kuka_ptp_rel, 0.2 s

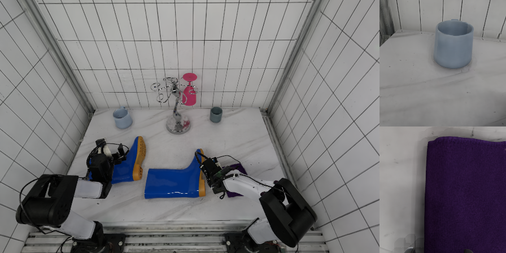R joints 36 83 38 -36 27 17, 241 -223 33, 38 -28 -88, 21 -90 37, 33. L joints -4 90 18 58 -14 -5, 386 323 116, 95 19 -23, 20 -98 4, 93. Camera -122 -60 882, 64 0 -77, -1 -100 0

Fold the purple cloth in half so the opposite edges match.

R: PTP_REL {A1 -0.02, A2 0.97, A3 -0.79, A4 1.80, A5 0.00, A6 -0.01}
R: GRIP(34.4)
